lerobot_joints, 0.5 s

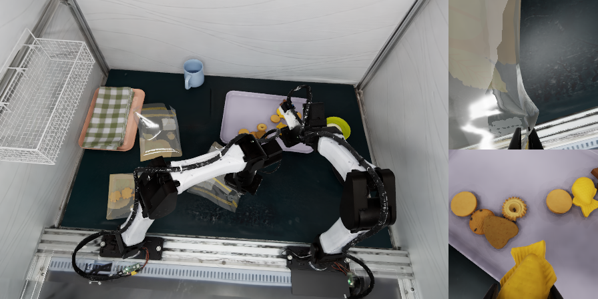R joints 9 97 65 -22 -15 -16, 417 -193 106, 51 34 -79, 51 -86 -3, 36. L joints -61 120 108 -81 4 -36, 182 -40 114, -10 2 -99, -41 -91 3, 5. Camera -117 14 961, 47 1 -88, 6 -100 2
{"right_j1.pos": 9.1, "right_j2.pos": 97.4, "right_j3.pos": 65.1, "right_j4.pos": -22.3, "right_j5.pos": -14.6, "right_j6.pos": -16.4, "right_grip.pos": 38, "left_j1.pos": -61.1, "left_j2.pos": 120.3, "left_j3.pos": 108.1, "left_j4.pos": -81.3, "left_j5.pos": 4.4, "left_j6.pos": -35.6, "left_grip.pos": 6}

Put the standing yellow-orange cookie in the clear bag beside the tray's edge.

{"right_j1.pos": 11.7, "right_j2.pos": 95.5, "right_j3.pos": 72.0, "right_j4.pos": -32.4, "right_j5.pos": -21.2, "right_j6.pos": -24.8, "right_grip.pos": 36, "left_j1.pos": -53.8, "left_j2.pos": 126.7, "left_j3.pos": 118.7, "left_j4.pos": -86.4, "left_j5.pos": 8.0, "left_j6.pos": -54.8, "left_grip.pos": 0}
